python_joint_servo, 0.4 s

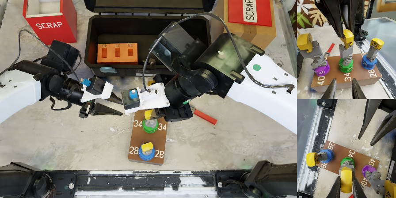R joints 49 89 83 -68 -23 -52, 166 -18 207, -13 44 -89, 97 24 -2, 16. L joints -19 85 48 -39 71 77, 190 72 166, -24 -92 -32, -97 26 -1, 25. Camera 4 9 721, 35 -2 -94, -1 -100 2
right.servo_j([0.855, 1.553, 1.448, -1.193, -0.396, -0.904])
right.gripper.move(0.016)
left.servo_j([-0.332, 1.486, 0.832, -0.685, 1.235, 1.337])
left.gripper.move(0.025)

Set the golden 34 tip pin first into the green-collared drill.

right.servo_j([0.854, 1.550, 1.432, -1.170, -0.392, -0.897])
right.gripper.move(0.000)
left.gripper.move(0.026)
